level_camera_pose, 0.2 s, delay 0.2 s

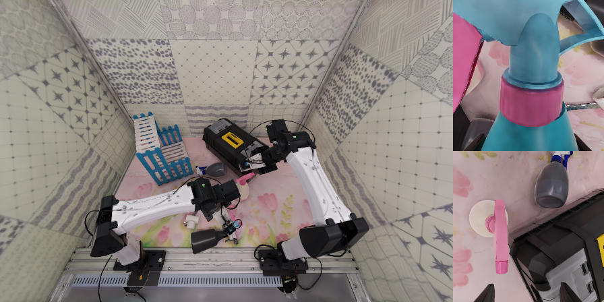R 122 532 359, -39 88 25, -32 -39 86, 52. L -35 650 222, 10 97 24, -81 21 -55, 66. Camera 802, 0 77 64, 100 0 0
R530633340461588525468461586052 L491662306510597524419521445066

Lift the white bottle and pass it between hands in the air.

R525651337466594497468491594050 L471632303542587527462543418024
